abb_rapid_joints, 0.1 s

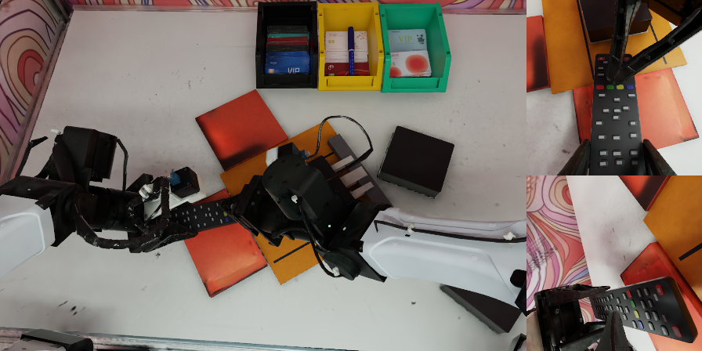R joints 55 102 48 20 -11 84, 247 96 91, 33 78 -52, -22 -48 -85, 0. L joints -10 76 35 -31 37 58, 228 164 72, 16 -64 -76, -96 -28 4, 45. Camera 18 3 696, 42 6 -91, 2 -100 -5
T_ROB_R: MoveAbsJ [54.6,102.3,48.4,20.1,-10.9,83.7], vmax, fine, tool0;
T_ROB_R: g_MoveTo 0.0;
T_ROB_L: MoveAbsJ [-9.8,75.7,35.5,-31.2,37.3,57.7], vmax, fine, tool0;
T_ROB_L: g_MoveTo 45.1;

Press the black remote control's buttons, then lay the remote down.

T_ROB_R: MoveAbsJ [55.3,102.9,48.4,23.2,-10.0,84.7], vmax, fine, tool0;
T_ROB_L: MoveAbsJ [-10.1,74.3,37.1,-33.2,36.6,58.3], vmax, fine, tool0;
T_ROB_L: g_MoveTo 29.7;
